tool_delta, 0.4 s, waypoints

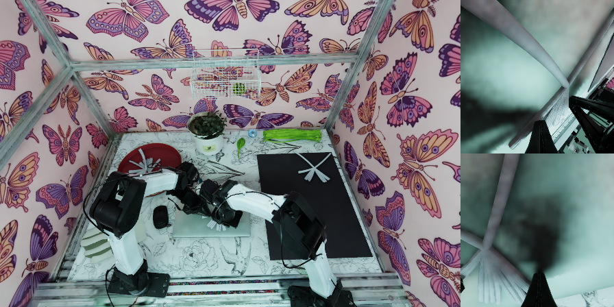R -25 854 331, -2 100 1, 91 2 -41, 0. L -100 851 368, 61 74 -28, 76 -65 -7, 0. Camera 881, -1 78 62, 100 2 0

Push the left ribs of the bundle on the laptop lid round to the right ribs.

R487487497499500501500 L501486506507501498500
